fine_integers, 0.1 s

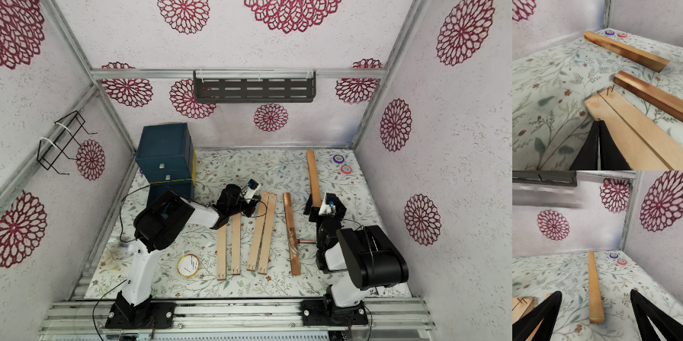R 350 -316 143, 98 -18 -7, -18 -98 1, 94. L 418 -71 39, 56 -70 -45, -77 -64 3, 0. Camera -111 -55 872, 64 -1 -77, -1 -100 0
34969,-31555,14301,22013,-1834,20462,9358,41818,-7118,3880,21241,-9747,12825,32

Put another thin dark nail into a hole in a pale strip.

34975,-31552,14322,22006,-1834,20469,9360,42566,-7885,5649,20711,-9826,13500,0
